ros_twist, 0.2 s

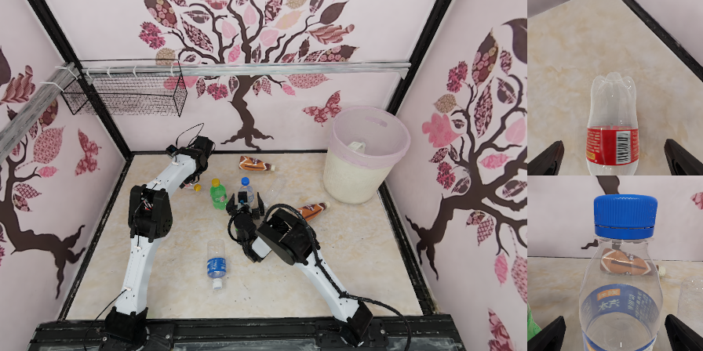R 456 4 63, 100 1 -2, 2 -100 4, 89. L 568 258 78, 41 54 -74, 81 -59 2, 89. Camera -115 -58 887, 63 -1 -77, -2 -100 -1

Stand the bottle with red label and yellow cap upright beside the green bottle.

right_twist: {linear: {x: 0.001, y: 0.002, z: 0.004}, angular: {x: 0.00, y: 0.00, z: 0.00}}
right_gripper: {position: 0.089}
left_twist: {linear: {x: 0.003, y: 0.009, z: -0.024}, angular: {x: -0.01, y: -0.01, z: 0.01}}
left_gripper: {position: 0.089}
